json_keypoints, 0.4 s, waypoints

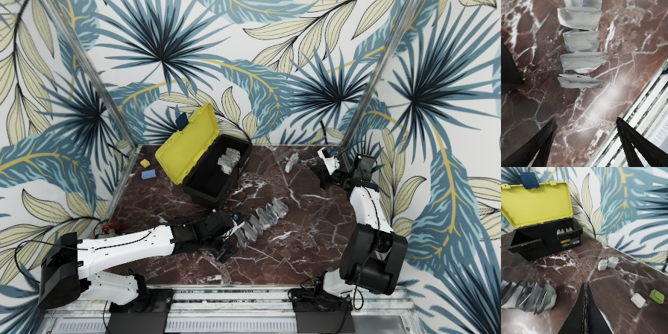R 401 -301 235, 69 62 -38, 67 -74 0, 0. L 162 17 124, 27 -37 -89, -78 -63 2, 82. Camera -118 -58 894, 62 -1 -78, -1 -100 0
{"right": {"points": [318.2, -375.2, 280.3, 394.2, -293.6, 234.7, 407.5, -308.5, 234.7]}, "left": {"points": [129.3, 61.2, 230.4, 122.2, -14.9, 124.7, 201.6, 49.1, 122.5]}}

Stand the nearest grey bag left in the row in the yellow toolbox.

{"right": {"points": [318.2, -375.1, 280.6, 394.1, -293.5, 235.0, 407.4, -308.4, 234.9]}, "left": {"points": [126.7, 63.4, 226.2, 122.1, -12.8, 120.3, 201.9, 51.4, 120.2]}}
